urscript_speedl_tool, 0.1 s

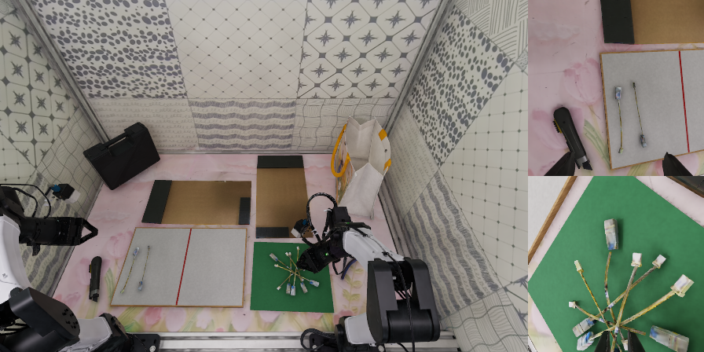R 117 836 335, -58 81 3, 66 45 60, 14. L -479 667 352, 25 87 42, 97 -22 -11, 63. Camera 896, 0 77 63, 100 0 0

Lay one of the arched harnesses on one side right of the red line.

speedl(in_tool([0.000, 0.000, 0.000, 0.00, 0.00, 0.00]), a=5) # right
rq_move(217) # right
speedl(in_tool([0.000, 0.000, 0.000, 0.00, 0.00, 0.00]), a=5) # left
rq_move(87) # left
